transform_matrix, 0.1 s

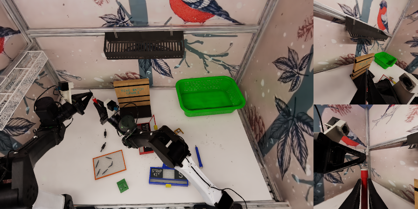R 427 218 232, 55 73 41, 81 -59 -3, 13. L 433 239 287, 79 -62 -3, -59 -76 26, 4. Camera -116 -58 876, 63 0 -77, -2 -100 -1
right matrix: -0.218 0.807 0.549 0.427 -0.351 -0.590 0.727 0.218 0.911 -0.034 0.412 0.232; gripper: 0.013
left matrix: 0.184 -0.591 0.785 0.433 0.191 -0.762 -0.619 0.239 0.964 0.264 -0.027 0.287; gripper: 0.004

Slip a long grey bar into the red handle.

right matrix: -0.218 0.807 0.549 0.427 -0.351 -0.590 0.727 0.218 0.911 -0.034 0.412 0.231; gripper: 0.000
left matrix: 0.191 -0.582 0.790 0.431 0.200 -0.765 -0.612 0.238 0.961 0.275 -0.030 0.279; gripper: 0.000
